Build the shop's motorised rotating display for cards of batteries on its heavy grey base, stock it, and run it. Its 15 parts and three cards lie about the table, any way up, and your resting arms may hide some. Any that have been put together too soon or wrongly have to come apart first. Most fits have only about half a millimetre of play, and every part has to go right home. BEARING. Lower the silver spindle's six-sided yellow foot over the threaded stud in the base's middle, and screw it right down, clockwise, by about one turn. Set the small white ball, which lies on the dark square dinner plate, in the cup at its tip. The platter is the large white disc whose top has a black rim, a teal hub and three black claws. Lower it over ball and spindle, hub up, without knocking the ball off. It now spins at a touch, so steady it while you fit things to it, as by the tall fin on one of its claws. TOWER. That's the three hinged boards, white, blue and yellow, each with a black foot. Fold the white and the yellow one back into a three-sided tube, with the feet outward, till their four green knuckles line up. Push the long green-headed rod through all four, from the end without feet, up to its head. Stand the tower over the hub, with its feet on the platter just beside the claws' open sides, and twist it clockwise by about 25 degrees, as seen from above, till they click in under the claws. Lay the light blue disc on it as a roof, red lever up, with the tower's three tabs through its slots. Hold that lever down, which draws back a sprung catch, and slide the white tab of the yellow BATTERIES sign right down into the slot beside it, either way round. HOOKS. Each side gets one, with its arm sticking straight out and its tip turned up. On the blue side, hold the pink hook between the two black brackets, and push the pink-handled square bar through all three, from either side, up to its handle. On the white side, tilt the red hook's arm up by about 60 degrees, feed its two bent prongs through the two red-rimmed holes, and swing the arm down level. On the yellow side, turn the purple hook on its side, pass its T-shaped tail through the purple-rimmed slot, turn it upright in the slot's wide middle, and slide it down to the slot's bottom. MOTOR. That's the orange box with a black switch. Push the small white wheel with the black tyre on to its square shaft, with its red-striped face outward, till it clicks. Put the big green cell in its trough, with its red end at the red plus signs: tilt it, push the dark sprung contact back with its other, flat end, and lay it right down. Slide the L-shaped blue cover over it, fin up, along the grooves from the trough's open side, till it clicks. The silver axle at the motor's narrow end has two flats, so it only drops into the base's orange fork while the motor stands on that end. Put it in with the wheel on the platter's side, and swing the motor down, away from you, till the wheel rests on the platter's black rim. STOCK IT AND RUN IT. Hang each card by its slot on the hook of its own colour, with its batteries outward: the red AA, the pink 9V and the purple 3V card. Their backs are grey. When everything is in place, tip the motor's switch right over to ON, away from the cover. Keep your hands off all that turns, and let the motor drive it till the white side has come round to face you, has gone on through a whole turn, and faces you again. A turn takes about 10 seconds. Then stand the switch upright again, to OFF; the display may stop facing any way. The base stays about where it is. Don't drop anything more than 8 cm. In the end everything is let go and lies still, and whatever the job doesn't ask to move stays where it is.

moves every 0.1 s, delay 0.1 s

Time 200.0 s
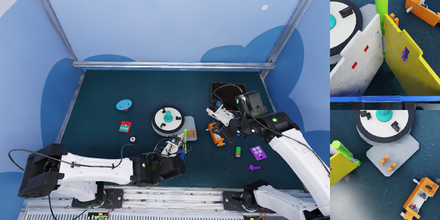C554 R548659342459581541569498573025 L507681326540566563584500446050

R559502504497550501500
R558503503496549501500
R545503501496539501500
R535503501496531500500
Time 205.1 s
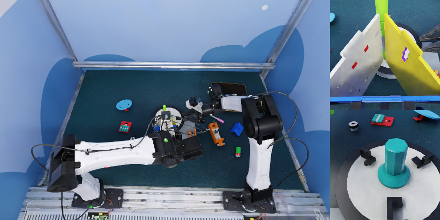C554 R519695378410543496495500600025 L498663340497565576600500504050

R494511502
R495512502
R495512502
R494513501
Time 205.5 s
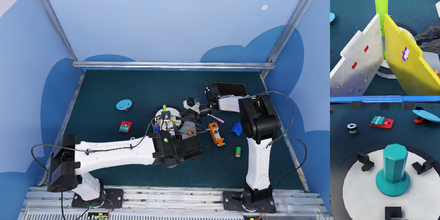C554 R517696378409542495495500600025 L498663340497565576600500504050

R496512501
R498512501
R499511501500502498500
R500511501500502498500
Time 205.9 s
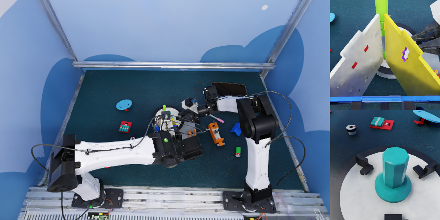C554 R515696378409541495495500600025 L498663340497565576600500504050

R501510501500502498500
R502509501500502497500
R502509501500502497500
R502509501500501497500
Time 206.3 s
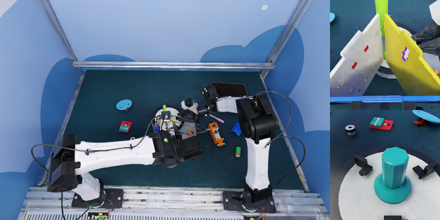C554 R514697378409541496495500600025 L498663340497565576600500504050

R502508501
R501506502
R501504501
R501502501
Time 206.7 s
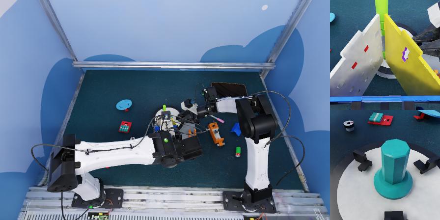C554 R515699378410543496496501600025 L498663340497565576600500504050

hold
hold
R500499500500500501495
R500499500500500501495
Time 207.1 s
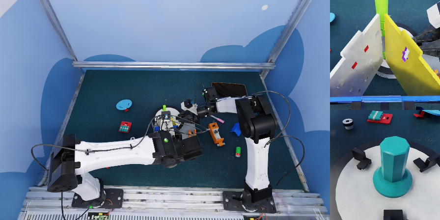C554 R515699378410544496496501600025 L498663340497565576600500504050

R500499500500500500494
hold
hold
hold
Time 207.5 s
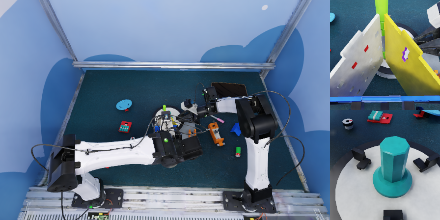C554 R515699379410544496496501600018 L498663340497565576600500504050

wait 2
R500499500500500500495
R500499500500500500495
R500499500500500500494
R500499500500500500495
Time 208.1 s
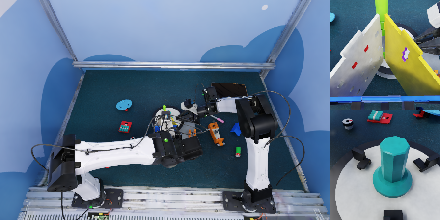C554 R515699379410544496496501600013 L498663340497565576600500504050

hold
hold
hold
hold
